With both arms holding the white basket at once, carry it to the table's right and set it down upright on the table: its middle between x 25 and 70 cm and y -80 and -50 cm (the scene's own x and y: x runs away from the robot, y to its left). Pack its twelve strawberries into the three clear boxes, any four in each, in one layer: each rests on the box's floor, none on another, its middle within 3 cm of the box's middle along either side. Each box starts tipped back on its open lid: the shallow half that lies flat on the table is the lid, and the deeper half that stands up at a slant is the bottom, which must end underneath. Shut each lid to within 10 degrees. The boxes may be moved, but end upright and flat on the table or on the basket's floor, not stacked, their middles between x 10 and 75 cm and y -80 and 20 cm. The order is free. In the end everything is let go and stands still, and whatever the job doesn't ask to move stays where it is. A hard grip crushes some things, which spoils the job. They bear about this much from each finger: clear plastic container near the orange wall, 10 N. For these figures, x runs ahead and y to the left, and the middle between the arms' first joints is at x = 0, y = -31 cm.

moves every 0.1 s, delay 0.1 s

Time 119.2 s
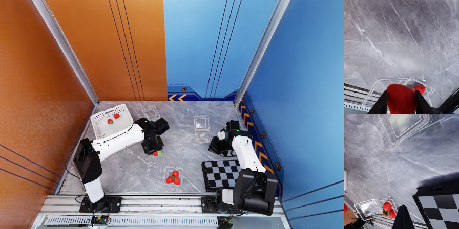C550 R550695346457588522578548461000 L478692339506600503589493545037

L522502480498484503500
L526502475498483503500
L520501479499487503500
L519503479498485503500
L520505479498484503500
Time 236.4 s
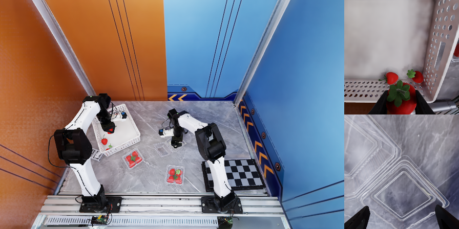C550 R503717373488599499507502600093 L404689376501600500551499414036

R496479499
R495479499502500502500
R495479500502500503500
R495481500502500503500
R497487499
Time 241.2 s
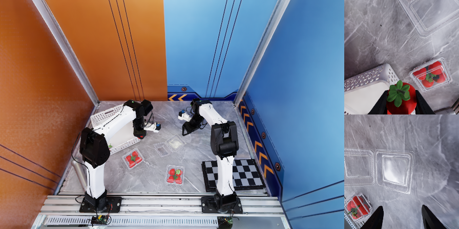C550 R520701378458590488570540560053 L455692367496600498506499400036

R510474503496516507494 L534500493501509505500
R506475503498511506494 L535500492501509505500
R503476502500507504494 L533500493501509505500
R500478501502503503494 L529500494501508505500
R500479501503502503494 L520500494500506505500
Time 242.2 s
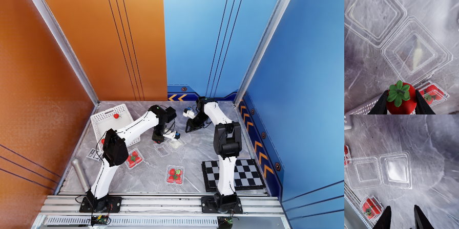C550 R523695379452587491575546548031 L477696362491600499486498401036

R501499500500500500494 L504507501502501503500
R500504500499500500494 L505507501502501502500
R501504500499500500494 L505507502502501502500
R500504500499500500494 L504506503502501502500
R500504500499500500494 L503504503502500502500
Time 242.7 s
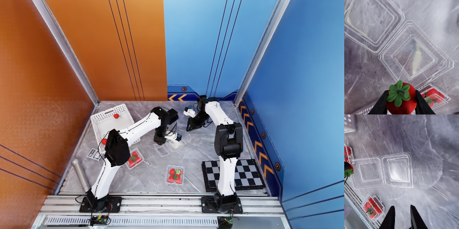C550 R523693379451587492575546548020 L479699362490599498484497401036

R500504500499500500494 L502501503503500501500
R500504500499500500494 L501498504503500501500
R500504500499500500494 L500496504503500501500
R500504500499500500495 L499496504503499501500
R500504500500500499495 L499496504503499501500
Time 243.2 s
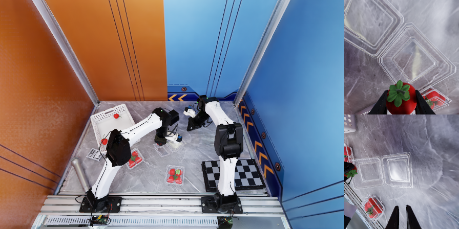C550 R523693379451587492575546548009 L480700362490599498484497401036

R500504500499500499495 L499497503
R500504500500500500495 L500497502
R500503500 L500497501
R500503500 L500498501
R500502500
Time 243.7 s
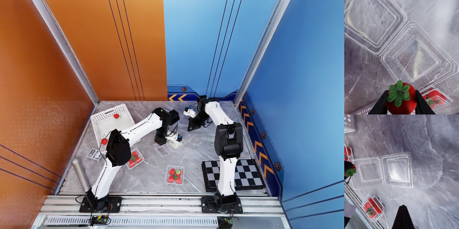C550 R523694379451587492575546548000 L480700362489599500484498401036

R500502500500500500507
hold
hold
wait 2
L499510498
L498520495
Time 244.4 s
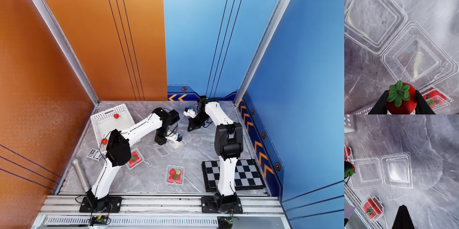C550 R523694379451587492575546548000 L480700363489599501484499401036

L497529493
L498528494
L503512499504501496500
L502507499505501495500
L501504498505501495500
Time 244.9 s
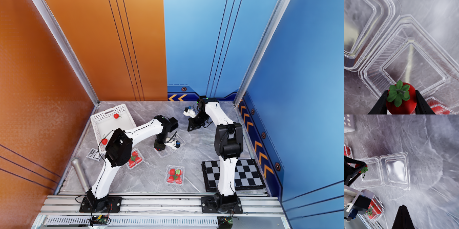C550 R523694379451587492575546548000 L477714359486599497485495401036

L497506495504500497500
L499503498503500497500
L499502498503500498500
L498500498503501498500
L495500496
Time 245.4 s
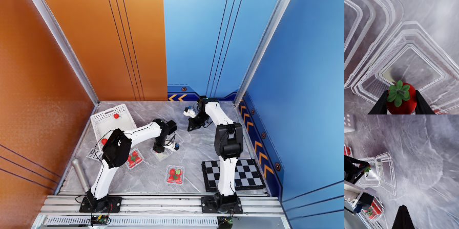C550 R523694379451587492575546548000 L475718357487599499485497401036

L496499496
L496499496
L496499497
L496500496
L497498497
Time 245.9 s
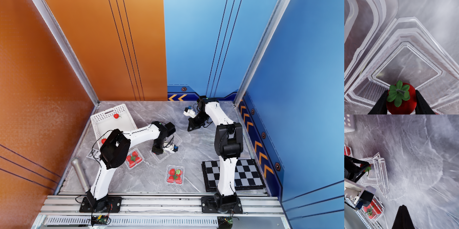C550 R523694379451587492575546548000 L474719356488599500485498401036

L497498497
L497498497
L497498497
L497498497
L497498497
L497498497
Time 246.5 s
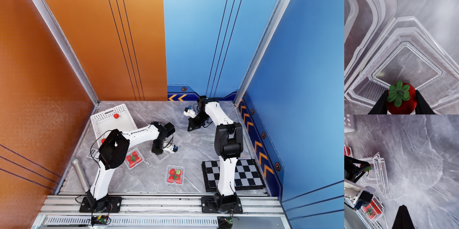C550 R523694379451587492575546548000 L474719356488599501485499401036

L498499498
L500498499
L500498500
hold
hold
hold
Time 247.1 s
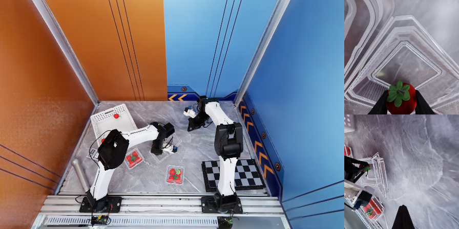C550 R523694379451587492575546548000 L473719355488599501484499401036

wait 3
L495502497
L490505493
L491504494
L497503499
L501503503
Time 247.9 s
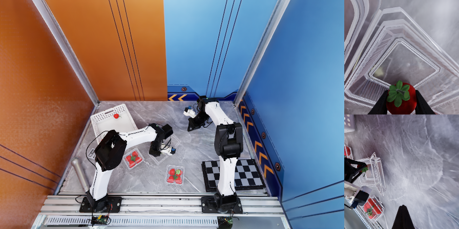C550 R523694379451587492575546548000 L470719353488599500484498401036

L501504503
L501503502500499499514
L501503502500499499506
L501503501
L500503500
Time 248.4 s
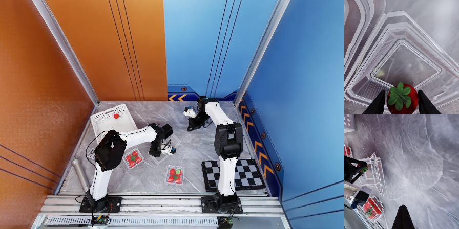C550 R523694379451587492575546548000 L471719353489599501483500401042

L499503500
L499503500
L499502500
L499502500
L499502500
L499490500
L499478500
L498461499
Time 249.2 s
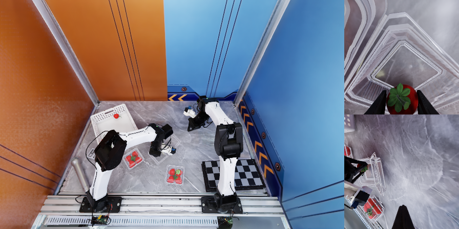C550 R523694379451587492575546548000 L471719353488599501483499401042

L499445501
L494434503501499499511
L488428504500498500511
L479446506501491499506
L475467507502484499500
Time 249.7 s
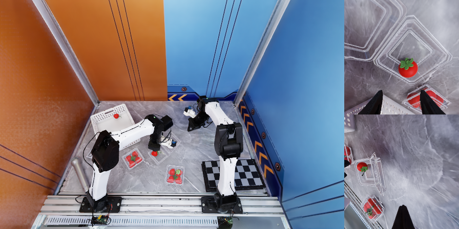C550 R523694379451587492575546548000 L471699358491600504486503401053

L470485509502478498500
L470492514504475497500
L471494519505474496500
L474492523508474495500
L476490526510473494500
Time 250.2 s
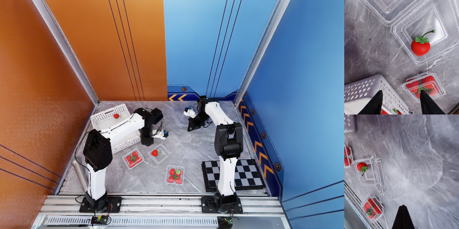C550 R523694379451587492575546548000 L458697363491600504516505401053

L476491527510473494500
L476491528511473493500
L475491529511473494500
L475491529511473494500
L476490530512473494500
